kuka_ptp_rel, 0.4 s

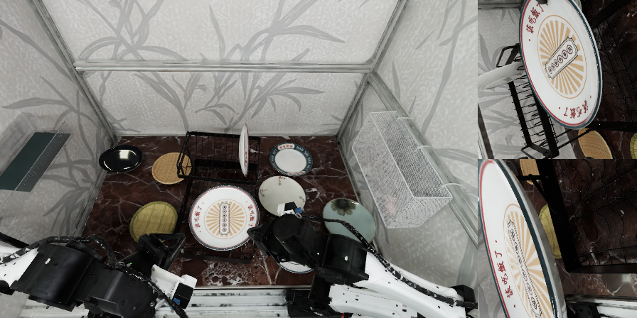R joints 65 43 50 -44 11 94, 136 -88 259, 50 63 -59, -32 -50 -80, 5. L joints -103 56 77 -76 -47 43, 77 91 340, 63 -54 -55, -42 36 -83, 33. Camera -114 -41 887, 63 -2 -78, -1 -100 1

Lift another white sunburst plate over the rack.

R: PTP_REL {A1 -5.95, A2 4.09, A3 3.92, A4 -3.26, A5 -8.08, A6 -3.17}
R: GRIP(0.0)
L: GRIP(33.7)
